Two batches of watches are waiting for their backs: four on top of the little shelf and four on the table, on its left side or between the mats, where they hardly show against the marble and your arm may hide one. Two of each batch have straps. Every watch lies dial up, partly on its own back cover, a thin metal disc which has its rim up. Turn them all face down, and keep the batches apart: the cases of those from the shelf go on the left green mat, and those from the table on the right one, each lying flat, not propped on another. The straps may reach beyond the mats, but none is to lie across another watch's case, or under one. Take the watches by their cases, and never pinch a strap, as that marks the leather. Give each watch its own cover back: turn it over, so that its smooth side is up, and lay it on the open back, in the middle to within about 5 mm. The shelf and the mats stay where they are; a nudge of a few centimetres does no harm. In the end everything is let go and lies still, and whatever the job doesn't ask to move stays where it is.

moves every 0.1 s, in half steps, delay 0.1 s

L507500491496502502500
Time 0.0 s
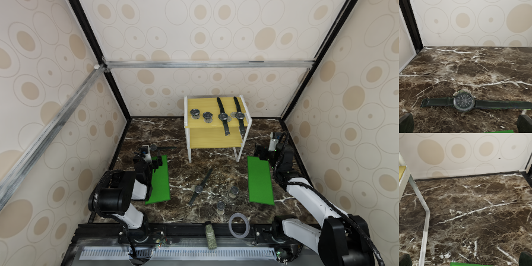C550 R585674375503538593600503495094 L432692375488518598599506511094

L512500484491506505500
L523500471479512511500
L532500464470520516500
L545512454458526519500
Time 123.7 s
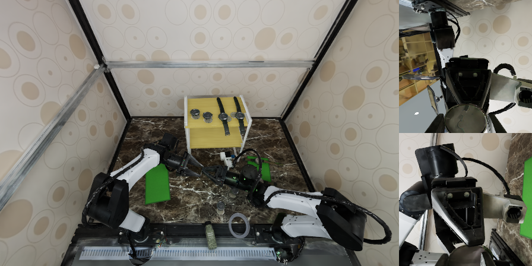C550 R504663332406502533508598516029 L503665331594523473530485594039

R500504500 L502496500
R500504500 L502496500
R500504500 L500496500
hold
R500504500
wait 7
R500504500498498500525
R500504500498498500525
R500500500500498502515
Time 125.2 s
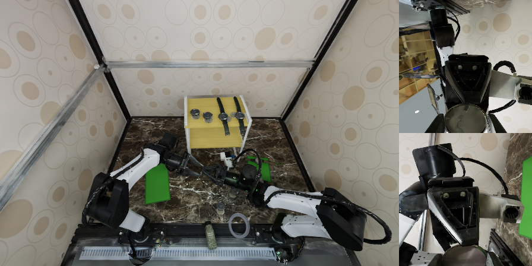C550 R504664332406504534509599514052 L503663331594520473530484594039

R500494500 L498510500
R500494500 L498510500499500506500
R502494500 L498510500499500506500
R500494500 L498510500
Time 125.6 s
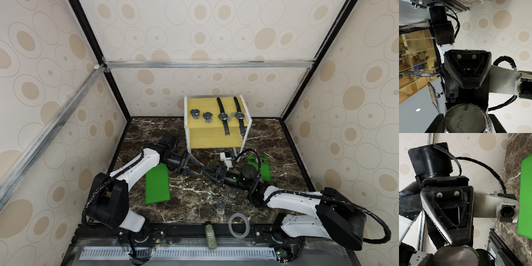C550 R504664332406503533509599515054 L503663331594520473531484594039

R498498500 L500514502
R496500500 L500514502
R494500503 L500514502
R496498502 L500512502
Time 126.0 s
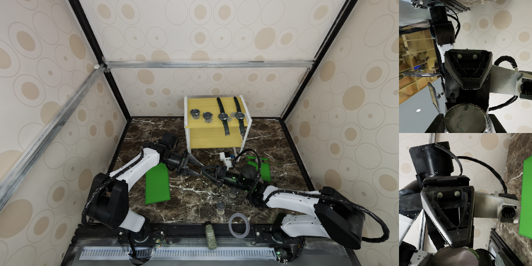C550 R503664332406503533508599515054 L503663331594521473531484594039

R498496502 L500510502
R498492502 L500506502
R500490502 L500504502
R500490500
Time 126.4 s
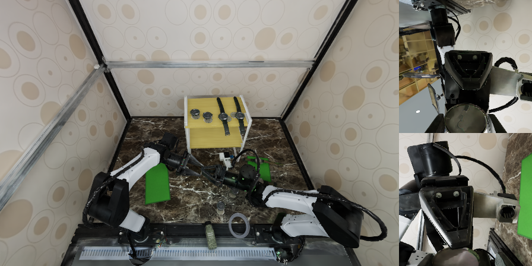C550 R503665332406504533509599515054 L503664331594521473531485594039

R500490500
R500490500
R500490500
R500490500
R500490500
R500490500
R500490500
R500490500
R500490500
R500490500
R498492500
R498494500
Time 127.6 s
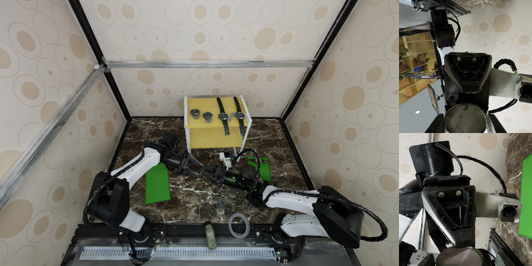C550 R503665332406503533508599515054 L503664332594522473531485594039

hold
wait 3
R498500500500500502500
R498500500503500506500
R496498500503500508500
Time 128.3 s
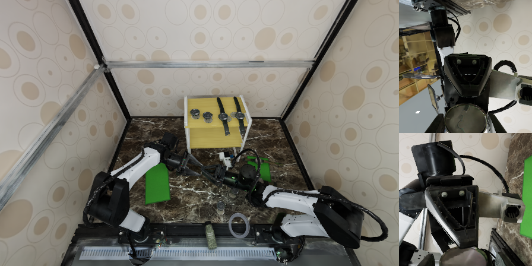C550 R503664332405502532507599515054 L503664332594522473531485594039

R494502501503500510500
R496508500501500506500
R500510500
R504510500
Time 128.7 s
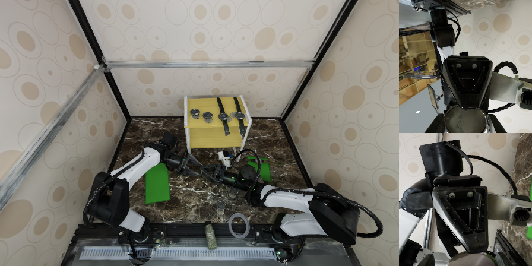C550 R502662332405497532503598517054 L503664332594522473531485594039

R504514500
R504514500
R504514500
R502512500
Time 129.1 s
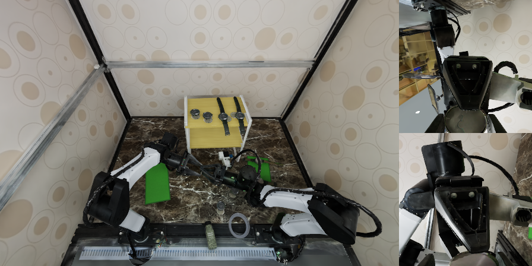C550 R502662332405496532502598517054 L503664332594522473531485594039

R502512502
R500510502
R500510502
R500506502
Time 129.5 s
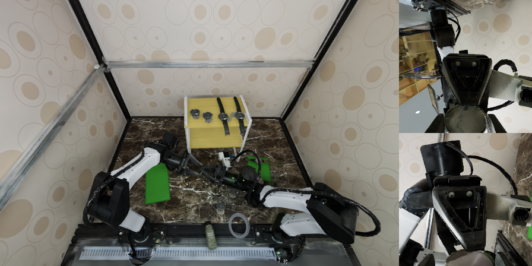C550 R502663332405496532502599517054 L503664332594522473531485594039

R500504502
R500502502
R500502500
R500502500500500500495
R500502500500500500495
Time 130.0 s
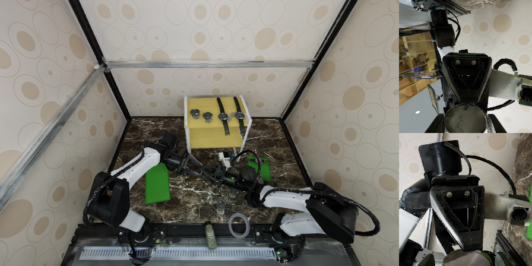C550 R502663332405497532502599517052 L503664332594522473531485594039

R500502500500500500494
R500502500500500500494
R500502500500500500494
R502500500500500500494
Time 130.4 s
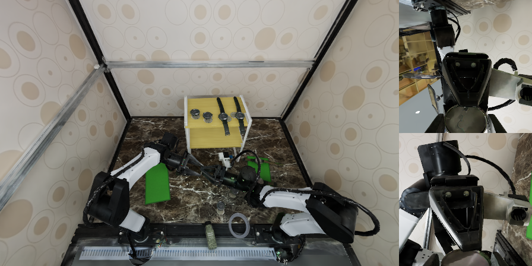C550 R502664332405497532503599517044 L503664332594522473531485594039

R502500500500500500494
R500498500500500500494
R500498500500500500494
R500498500500500500494
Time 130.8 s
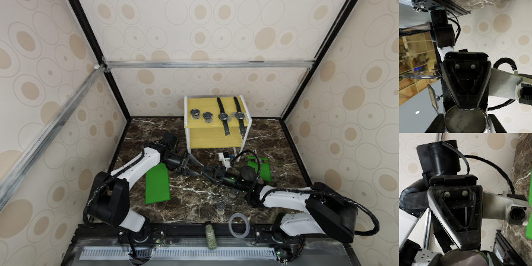C550 R502664332405497532503599517039 L503664332594522473531485594039

R500498500500500500495
R500498500500500500507
hold
hold
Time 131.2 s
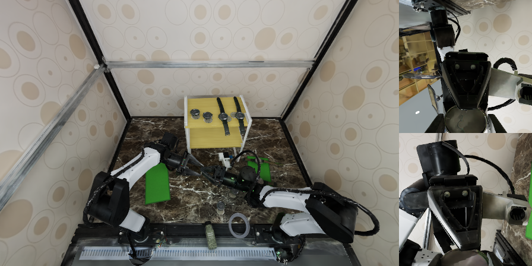C550 R502664332405497532503599517038 L503664332594522473531485594039

hold
hold
L500500498500500500514
L500500498500500500511
L500500498500500500506
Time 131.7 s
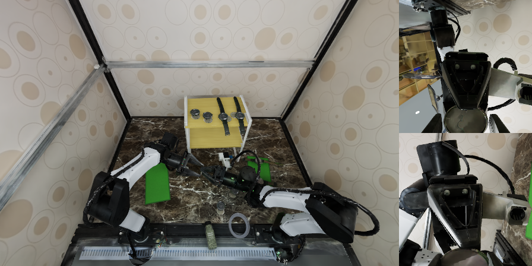C550 R502664332405497532503599516038 L503664332594522473531485594050

hold
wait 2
R512496497 L488498503
R523498493 L475496507
R539502491500500498500 L466496502502502502500
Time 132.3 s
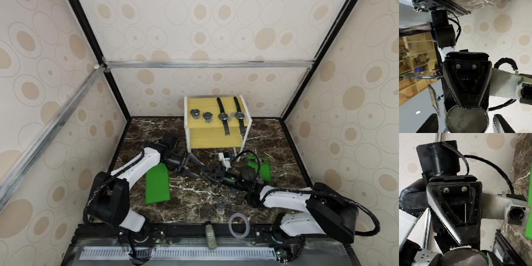C550 R503663332406497533502599517038 L502664331593522472532485594050

R551516492495500495500 L461494497504504501500
R559530501486504486500 L480500470509512509500
R560542509479506476500 L498506454514520514500
R563552518470508469500 L513514446523528521500
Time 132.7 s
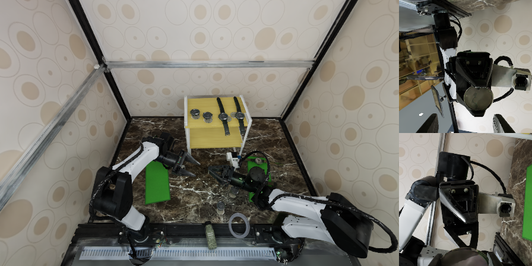C550 R513662333408499538505599515038 L499665330592526470535482592050

R565566522463508462500 L521514445529532525500
R566574526459508459500 L524516451533534526500
R564568526459508459500 L523518455536534528500
R563560524461508461500 L523524459538534528500
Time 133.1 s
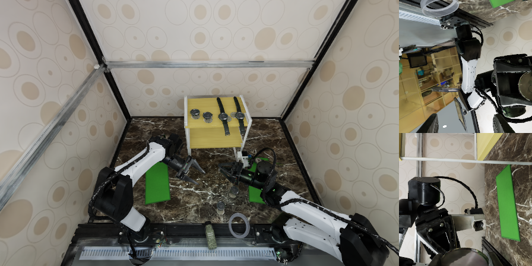C550 R525669340414520546521598497038 L504667322582540458554475580050

R565560522461506461500 L524528463538534528500
R565558520461506461500 L524532469537534526500
R565556520461506462500 L527536476537534524500
R565558520459504463500 L530542484537534524504
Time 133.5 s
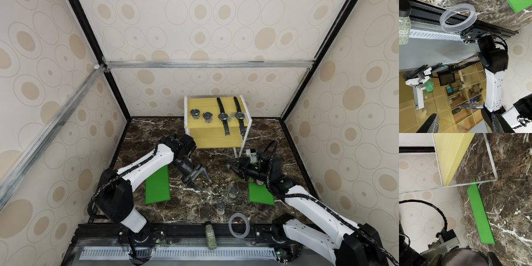C550 R537674347424542549536591478038 L510670314567556452571468563050

R567558520457506463500 L531548488537536524500
R567554520459506465500 L532548494539536521505
R567552518459506465500 L530548498539538519500
R571552519461508464500 L529552503539538519500
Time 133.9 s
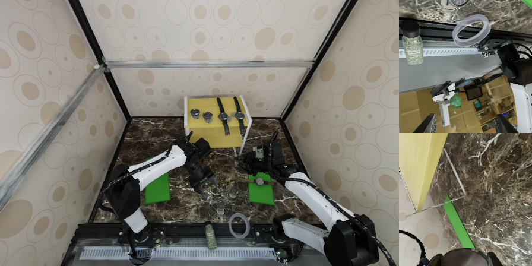C550 R548680353436563545547578459038 L516676310551570450585467542055

R573552521459508463500 L529554505539540519500
R575552523459510463500 L525556507539540519505
R576550525459510463500 L523556509538542517505
R577550523459512463500 L520560514540542517505
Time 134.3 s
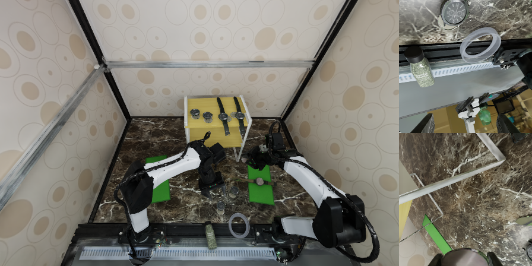C550 R560685361452579538555561443038 L523684309536581453593469517059

R579550520459512463500 L518562518540542515500
R555540505469506474500 L508544517530530512500
R557540505467508474500 L509542521530532510500
R562542509464508472500 L511544523531534510500
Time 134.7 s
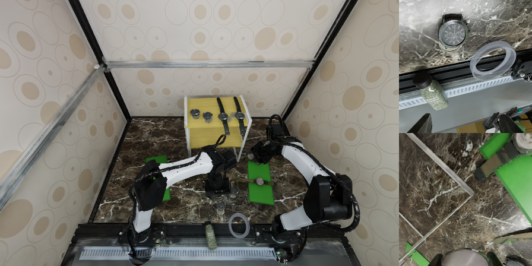C550 R569690366467590529558544432038 L526691309523589460596473496061

R552534510469508478500 L508536519527528509500
R556538511467508476500 L504540516528532511500
R561542507462510472500 L504540520531534510500
R549534504467508478500 L505532522527528509500
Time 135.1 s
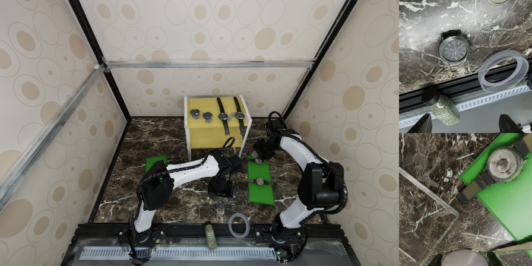C550 R577693372479595521558530424038 L527696310514593467595478479061

R553540504465510476500 L505536522530532510500
R552542494461512475500 L503536524531536510500
R544534495465510478500 L503528524527530507500
R541540491467512480500 L502530520527532509500
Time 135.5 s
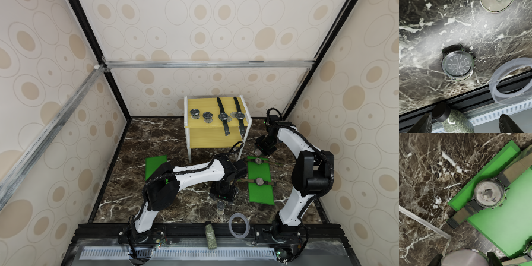C550 R584697378491599513557516419038 L528701310506597476591485462061

R536542481468510482500 L503528522529532508500
R530536482470510486500 L502526520527528507500
R520540479474508489500 L502526520523524505500
R513540472479506493500 L500524520519518506500
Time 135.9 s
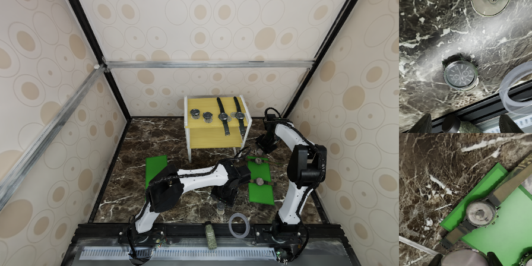C550 R588701380498600506555506416038 L529704310502599484586490449061

R508540471481504496500 L496526519517516506500
R506542469481502496500 L494528515513512508500
R504546469482502498500 L491530511511510507500
R505548471482502498500 L489534509509506507500
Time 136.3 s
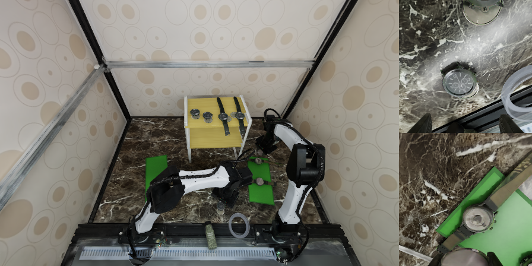C550 R589702379500600506554505416038 L530705311501599488583492444061

R503548473482502498500 L489536507507504507500
R503548473482502498500 L491532509507504507500
R503542473482502498500 L493524509507504505500
R503536471484502498500 L491522509507504507500
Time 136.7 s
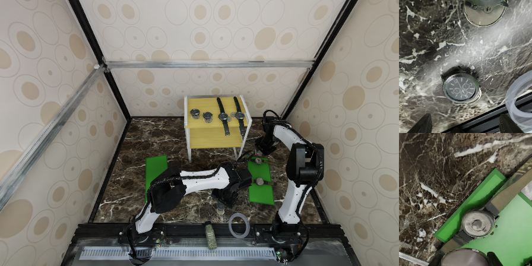C550 R589705380500600505554504416038 L530708311501599489582493444061

R503532471484502498500 L489520507505504507500
R502530469482502498500 L489518507505502507500
R503528471482502498500 L491518507505502507500
R503526471484502498500 L489516507505502507500
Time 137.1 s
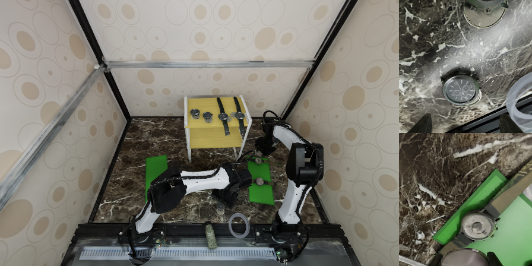C550 R589706380500600505554504416038 L529708311501599489582493444061

R503524473484502500500 L491514505505502505500
R501516478488502499500 L493510505
R500508484492500501500 L496504502
R501504490
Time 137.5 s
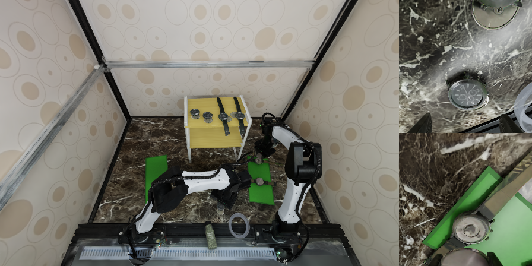C550 R589709377500600499553499415038 L528710312498600491582497443061

R501500494
hold
hold
hold
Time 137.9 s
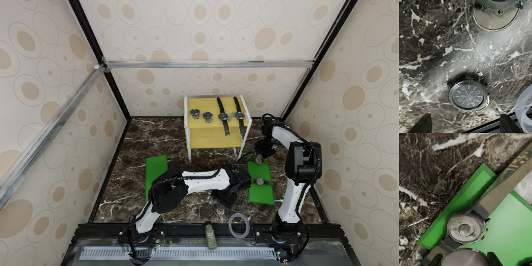C550 R589709376500600498553498415038 L528711312498600491582497443061

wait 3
R498506502 L502504498
R500512502 L501510496500496500500
R500522502 L501518494
R501528506 L501526494500492500500
R501532508 L501528496500492500500
R499532510 L504530498500490500500
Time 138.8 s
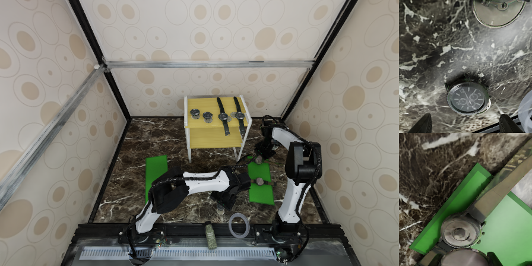C550 R590712375500600497553497415038 L527714311497600491582497443061

R499526512 L506524499500492500500
R500520514 L506522499500492500500
R499518512 L504520500
R499516510 L502520498
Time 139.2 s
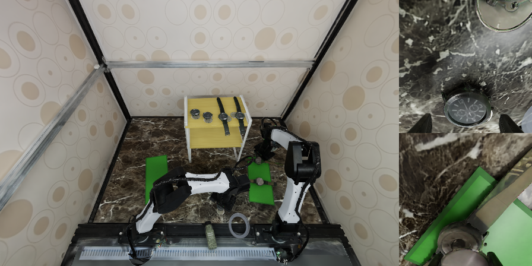C550 R590715375500600498553498415038 L528717311498600491583497445061

R499514508 L502520498
R497510508 L504520498
R497508508 L504514500500496500495
R497508506 L502510500500496500495
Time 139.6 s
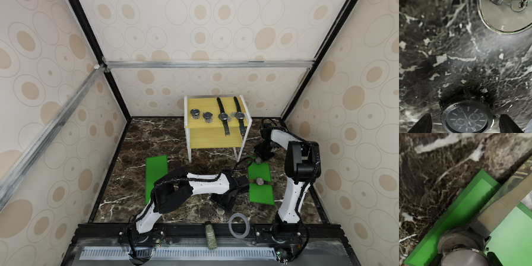C550 R590716376500600498553498415038 L528719310498600491583497445060

R499508506 L502506500500496500495
R499504504
hold
hold
